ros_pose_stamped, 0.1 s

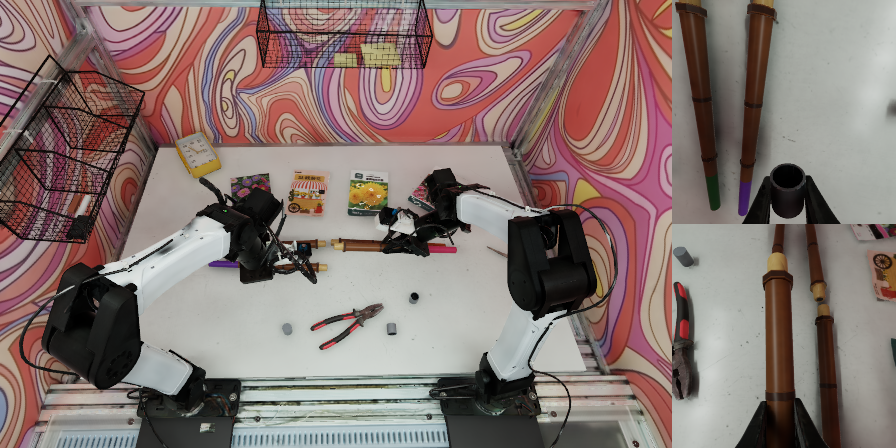R 316 -114 90, -3 73 -68, 100 3 0, 19. L 252 165 95, 17 -9 -98, -98 -13 -16, 21. Camera -144 14 854, 57 -1 -82, -1 -100 1
right_pose: {position: {x: 0.3161, y: -0.1141, z: 0.0904}, orientation: {x: -0.639, y: -0.658, z: -0.275, w: 0.286}}
right_gripper: {position: 0.0188}
left_pose: {position: {x: 0.2520, y: 0.1651, z: 0.0952}, orientation: {x: -0.747, y: 0.658, z: -0.094, w: 0.021}}
left_gripper: {position: 0.0207}

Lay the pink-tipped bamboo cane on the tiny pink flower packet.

right_pose: {position: {x: 0.3276, y: -0.1035, z: 0.1235}, orientation: {x: -0.603, y: -0.620, z: -0.356, w: 0.353}}
right_gripper: {position: 0.0000}
left_pose: {position: {x: 0.2756, y: 0.1451, z: 0.1255}, orientation: {x: -0.691, y: 0.702, z: -0.152, w: 0.084}}
left_gripper: {position: 0.0003}
